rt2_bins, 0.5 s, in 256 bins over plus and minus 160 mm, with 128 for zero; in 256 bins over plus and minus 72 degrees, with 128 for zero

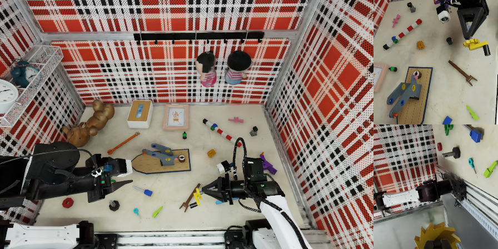R 136 -131 190, 7 96 -27, -16 -25 -95, 8. L 102 96 394, 39 -69 -61, -91 -22 -34, 33. Camera -133 -64 879, 64 0 -77, -1 -100 -1

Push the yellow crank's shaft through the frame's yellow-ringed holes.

0 157 164 99 119 185 119 255 118 95 131 124 116 135 166
